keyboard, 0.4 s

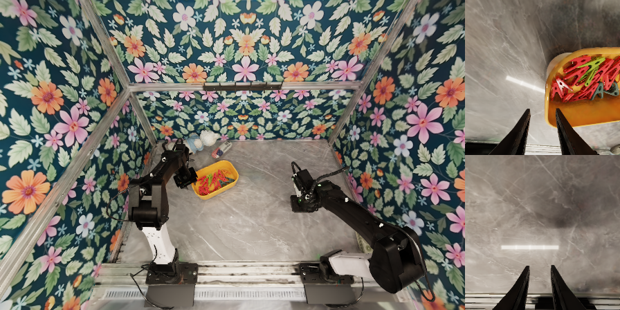R 282 798 347, 0 98 19, 100 0 0, 32. L -219 816 475, 12 99 3, 87 -12 48, 36. Camera 904, -1 77 63, 100 1 0

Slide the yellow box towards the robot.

R> x1 L> d1 f19 w1 x1
